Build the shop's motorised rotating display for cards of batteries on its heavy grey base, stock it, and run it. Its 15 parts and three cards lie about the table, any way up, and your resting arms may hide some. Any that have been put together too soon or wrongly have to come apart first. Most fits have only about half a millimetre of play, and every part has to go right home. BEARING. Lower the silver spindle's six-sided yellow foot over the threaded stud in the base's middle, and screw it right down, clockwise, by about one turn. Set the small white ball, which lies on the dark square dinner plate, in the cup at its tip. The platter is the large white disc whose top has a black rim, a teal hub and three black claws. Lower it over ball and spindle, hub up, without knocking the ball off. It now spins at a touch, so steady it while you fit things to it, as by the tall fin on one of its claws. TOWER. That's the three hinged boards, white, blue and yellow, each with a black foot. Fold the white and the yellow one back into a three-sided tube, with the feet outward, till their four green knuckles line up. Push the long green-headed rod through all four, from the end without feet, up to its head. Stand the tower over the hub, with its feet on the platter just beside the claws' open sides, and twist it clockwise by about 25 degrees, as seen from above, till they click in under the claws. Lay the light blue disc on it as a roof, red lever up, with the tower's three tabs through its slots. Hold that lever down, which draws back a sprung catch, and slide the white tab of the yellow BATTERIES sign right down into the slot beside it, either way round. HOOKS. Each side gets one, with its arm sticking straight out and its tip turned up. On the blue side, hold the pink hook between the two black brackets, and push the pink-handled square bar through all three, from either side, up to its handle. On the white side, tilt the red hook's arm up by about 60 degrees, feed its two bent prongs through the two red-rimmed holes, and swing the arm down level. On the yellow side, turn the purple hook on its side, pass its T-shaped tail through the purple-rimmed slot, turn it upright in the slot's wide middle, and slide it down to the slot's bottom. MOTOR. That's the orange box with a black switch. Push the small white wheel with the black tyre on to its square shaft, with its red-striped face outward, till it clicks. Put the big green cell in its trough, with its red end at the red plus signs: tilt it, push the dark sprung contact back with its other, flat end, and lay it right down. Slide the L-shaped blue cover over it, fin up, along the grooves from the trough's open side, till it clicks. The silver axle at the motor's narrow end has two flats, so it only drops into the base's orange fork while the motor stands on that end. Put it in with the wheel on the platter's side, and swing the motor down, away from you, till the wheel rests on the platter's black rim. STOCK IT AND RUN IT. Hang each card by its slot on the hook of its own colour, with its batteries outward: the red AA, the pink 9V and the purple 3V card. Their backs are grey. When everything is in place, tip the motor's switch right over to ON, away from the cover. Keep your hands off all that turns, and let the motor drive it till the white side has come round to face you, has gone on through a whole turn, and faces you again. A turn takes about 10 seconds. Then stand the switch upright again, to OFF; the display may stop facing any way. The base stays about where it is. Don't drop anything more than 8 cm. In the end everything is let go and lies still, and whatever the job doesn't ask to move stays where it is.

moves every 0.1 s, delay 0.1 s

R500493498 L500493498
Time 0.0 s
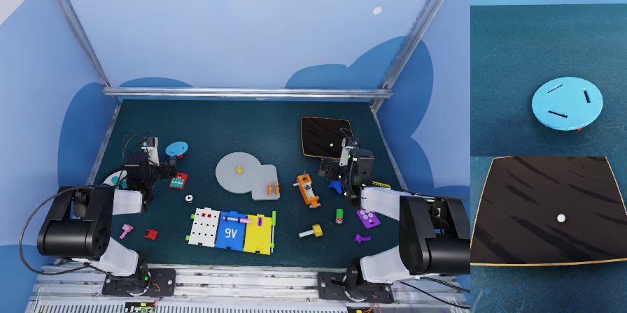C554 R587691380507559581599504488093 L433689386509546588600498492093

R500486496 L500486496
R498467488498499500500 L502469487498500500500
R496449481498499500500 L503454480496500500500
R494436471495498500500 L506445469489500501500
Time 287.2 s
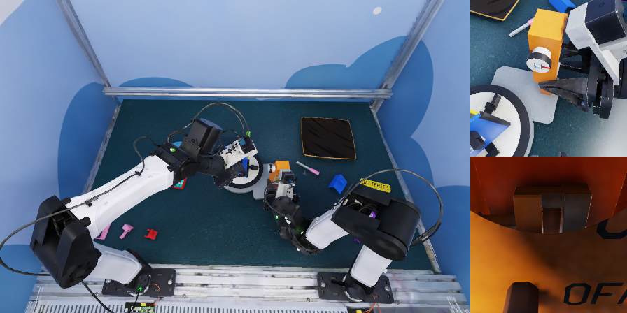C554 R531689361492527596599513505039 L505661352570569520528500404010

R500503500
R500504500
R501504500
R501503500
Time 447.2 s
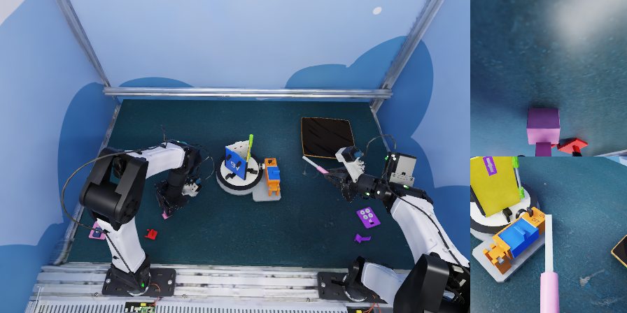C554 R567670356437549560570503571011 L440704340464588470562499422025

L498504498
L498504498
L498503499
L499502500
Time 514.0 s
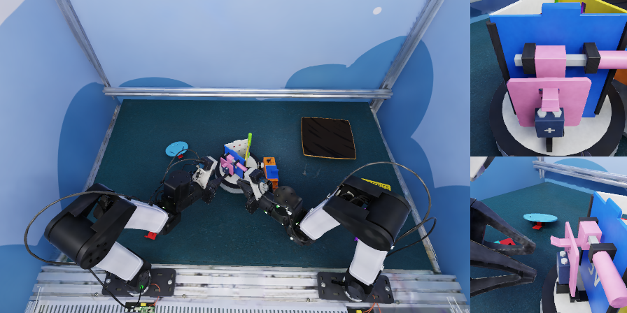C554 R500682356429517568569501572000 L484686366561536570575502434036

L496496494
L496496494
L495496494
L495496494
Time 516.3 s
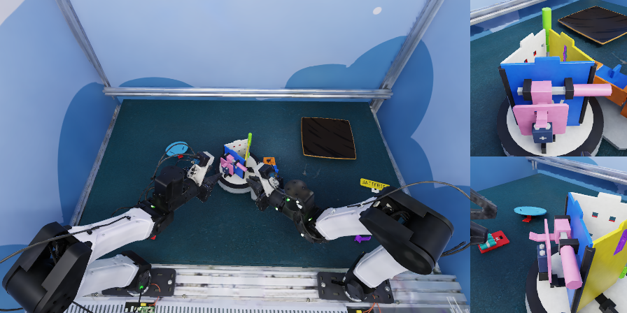C554 R510677356432526569571500570007 L484670362563535570574503432035

R576551476465493457509 L532489534480494512500
R579555472461491455506 L534506541479493513500
R583550466459491456509 L534517544482493511500
R585543460459490458506 L534516545486493509500
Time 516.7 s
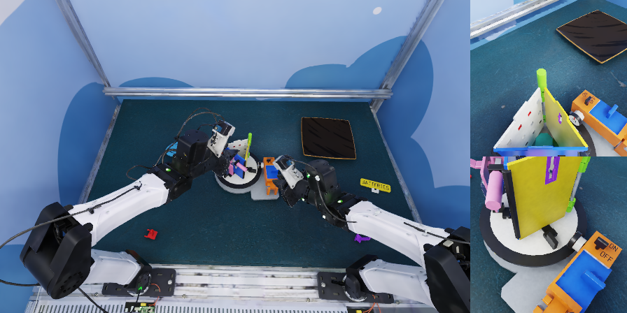C554 R533682357448561560572493569018 L497660374558549566574502433031

R582537450460489460508 L525512535491494506500
R579534445460489462505 L519509525494495504500
R579531441461489463500 L509506512496496502500
R581524442462491464500 L505503507497497501500
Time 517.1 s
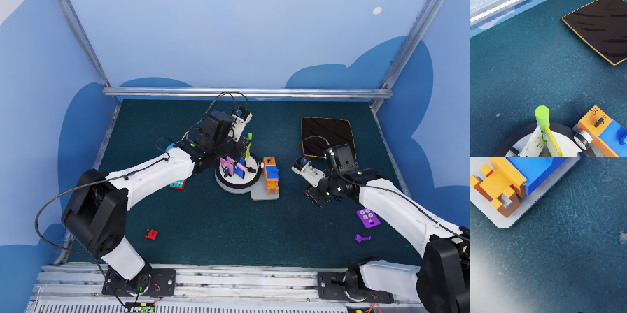C554 R558690350475591533568492573026 L506663385552558563576501435031

R579517440465491465500 L503502504498497500500
R576512438467492466500 L503501504
R568508435470492470500 L503501505
R562507434471493473500 L504501505
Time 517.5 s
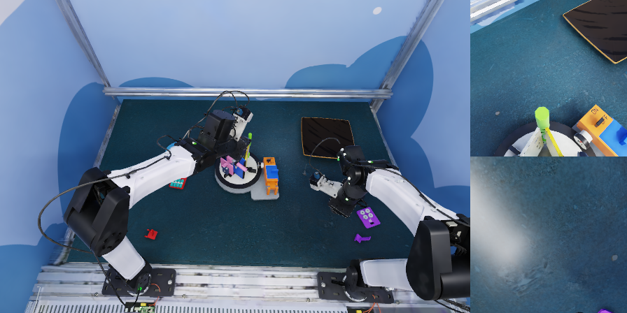C554 R580696337505600505563493577026 L506663385551559562577500436031

R548506440475494479500 L503501504
R535502450479494484500 L502501502
R521497467486495490500
R512496476489496494500
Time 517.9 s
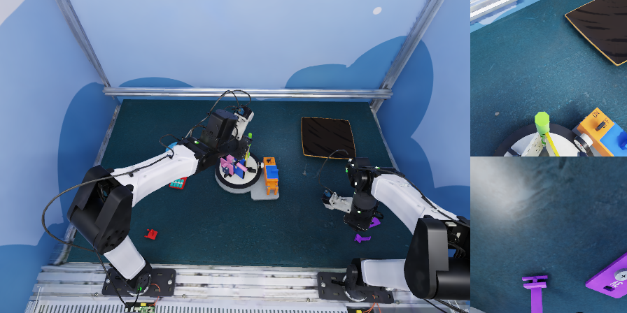C554 R593698324524596488560495580026 L507664386550560563578500437031

R507497480490497496500
R504498481490498498500
R504498481491498498500
R503498481491498499500
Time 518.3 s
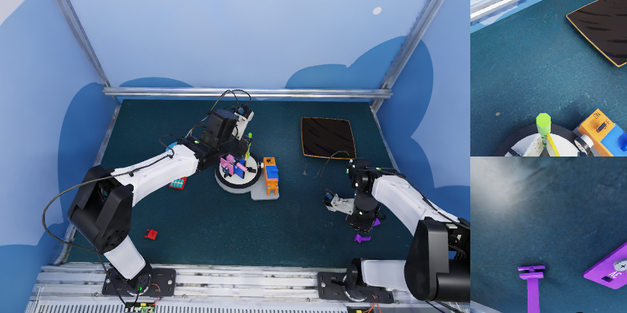C554 R595698323527596488559494581026 L507664386550559563578500438031

R502498483491499499500
R501498487493499499500
R501499491496500500500
R500500496
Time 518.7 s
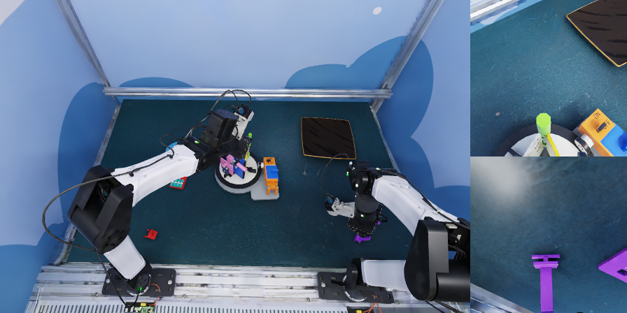C554 R595698319528594482558499582026 L507664386550560563578500438031

hold
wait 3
L500501503
L500502506
L502505510
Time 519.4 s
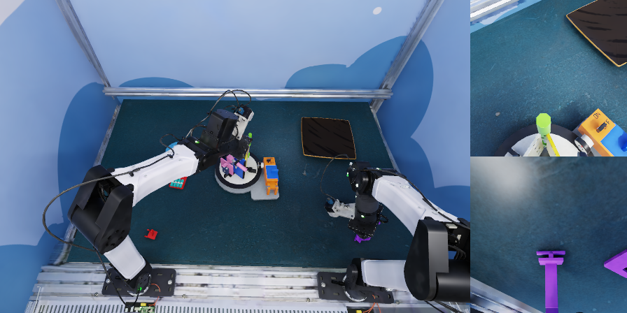C554 R595698318528594481558500582026 L507664386550560563578500438031

L504506512
L504505512
L503501510
L503498510
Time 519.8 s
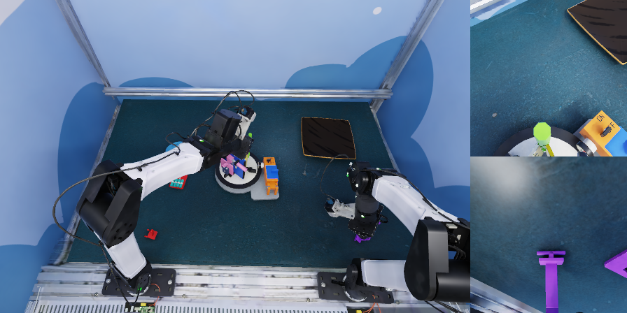C554 R595698318528594480558500582026 L509668388549562562578500438031

L503497510503500499500
L503498511503500499500
L502500510
L501499509
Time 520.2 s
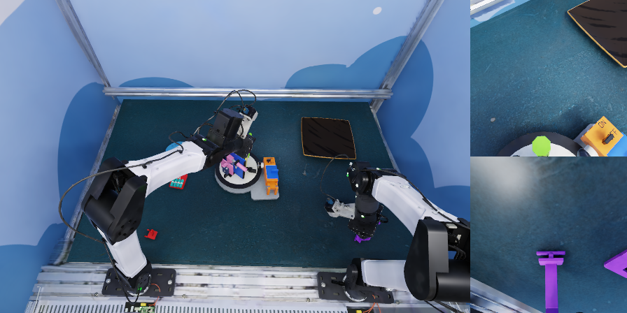C554 R595698318528594481558500582026 L510669390549561562578500438031

L501498508
L500496507
L500496506
L499496505
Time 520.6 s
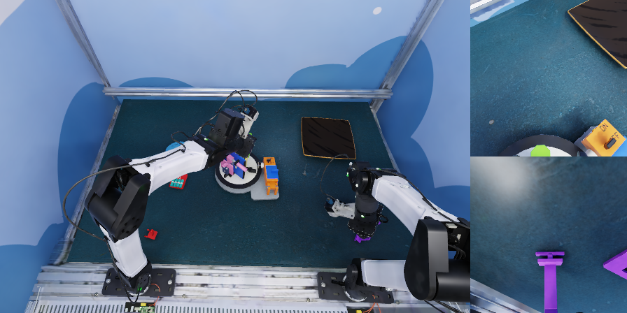C554 R595698319528594481558500582026 L511670391549561562578500438031

L499496505
L499496505
L499496505
L499497504
L499498503
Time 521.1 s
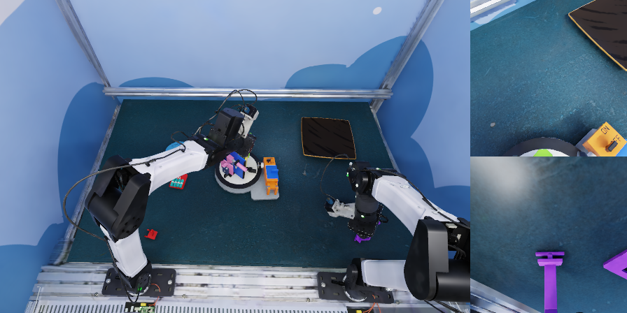C554 R595698319528594481558500582026 L511669392549560563578500438031

L500498501
L500500500
hold
L500500500500500500495
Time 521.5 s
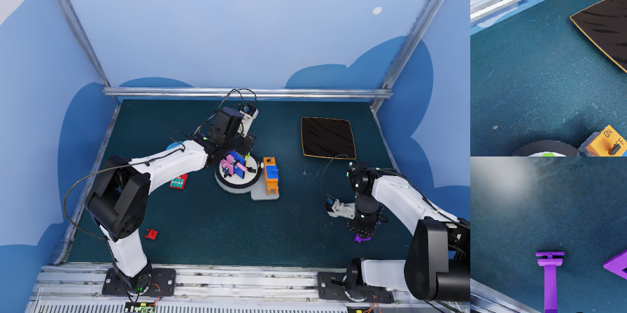C554 R595698319528594481558500582026 L510668392550559563578501438031

L500501500500500500495
L500500499500500500495
L500501499500500500495
hold
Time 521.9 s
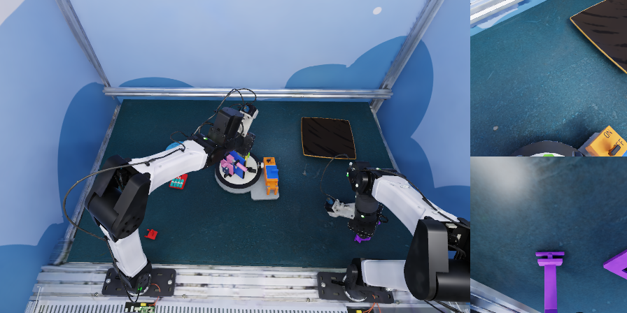C554 R595698319528594481558500582026 L510668392550559564578501438025

hold
hold
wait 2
L499501499499500500495
L499502499499500500495
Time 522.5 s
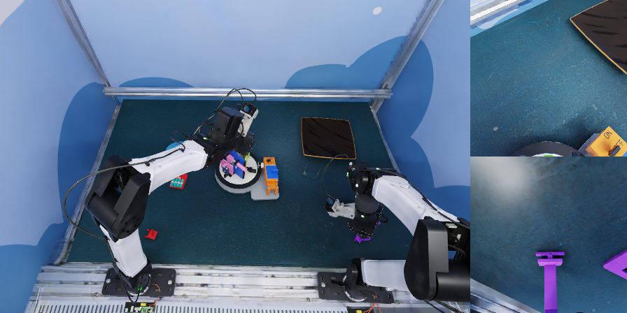C554 R595698319528594481558500582026 L511668393550559564578501438021

L499501499499500500495
L499501499499500500495
L499501499499500500495
L499501499499500500495
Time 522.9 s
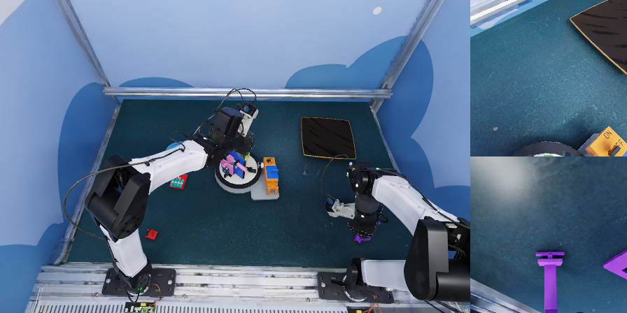C554 R595698319528594481558500582026 L511668392550559564578501438014

L499501499499500500495
hold
L499502500
L499502500
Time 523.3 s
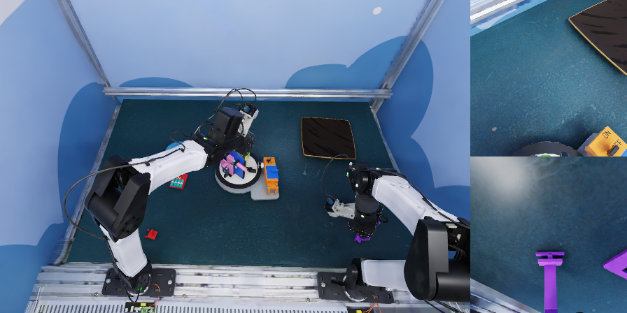C554 R595698319528594481558500582026 L511668392550559563578501437010

L499501500500500500495
L499501500500500500508
hold
hold
hold
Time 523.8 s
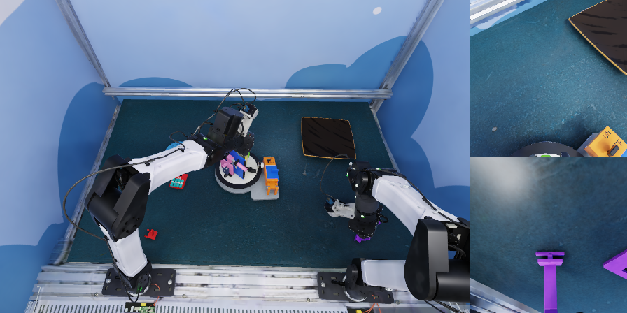C554 R595698319528594481558500582026 L511668392550559563578500437010

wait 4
L502501497
L505501494
L508501491
L510501487
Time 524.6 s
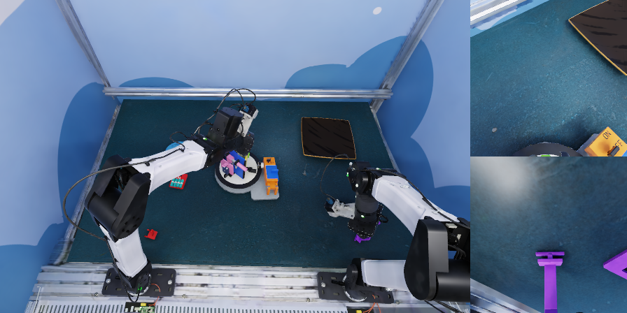C554 R595698319528594481558500582026 L511668393551558564578500437010

L511501482
L512501479
L511501480
L511502480497502500500
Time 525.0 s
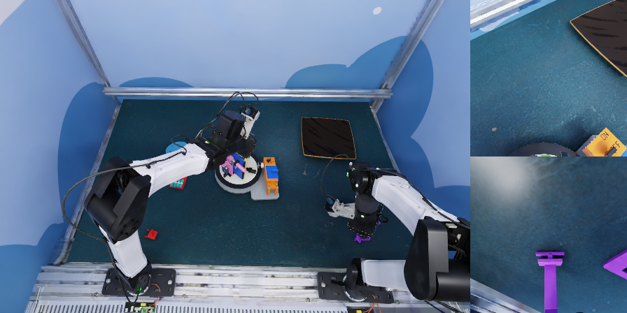C554 R595698319528594481558500582026 L512668391549557566579502439010

L510502479496502500500
L510502477496503500500
L509503479496503500500
L508503479496503501500
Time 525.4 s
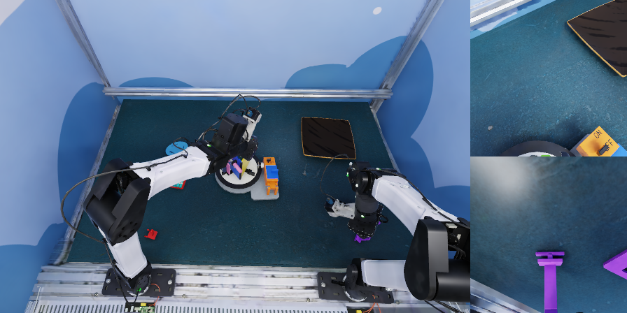C554 R595698319528594481558500582026 L513668389549557566580502439010

L506503479496502501500
L505503480496502501500
L505503481496502501500
L504503483496502501500
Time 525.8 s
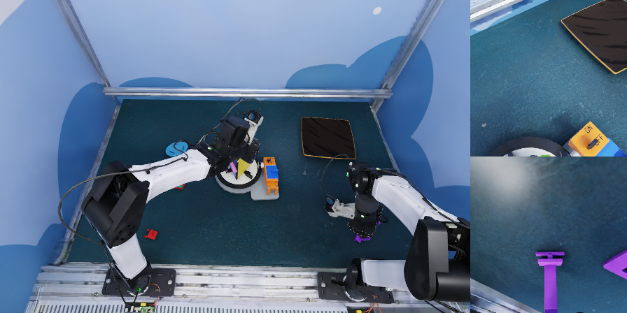C554 R595698319528594481558500582026 L514668386550557566579502439010

L503503485496501501500
L503503486496501501500
L503503487496501501500
L503503487496502501500
